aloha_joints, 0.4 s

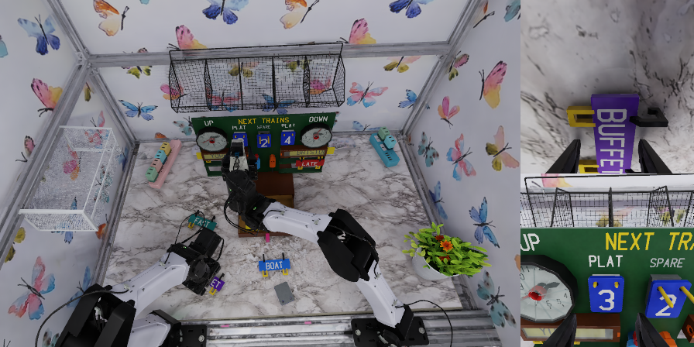R joints 53 130 99 31 52 -1, 472 95 257, 100 0 0, 0 -100 -1, 55. L joints -30 75 31 -41 0 -86, 162 213 17, 7 -5 -100, 83 -55 9, 50. Camera -89 36 945, 57 0 -82, -3 -100 -2
[-0.524, 1.302, 0.535, -0.717, 0.005, -1.507, 0.54, 0.927, 2.268, 1.731, 0.549, 0.913, -0.013, 0.58]

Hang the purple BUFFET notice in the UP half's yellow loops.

[-0.526, 1.316, 0.531, -0.688, 0.003, -1.503, 0.53, 0.927, 2.263, 1.733, 0.545, 0.909, -0.013, 0.58]
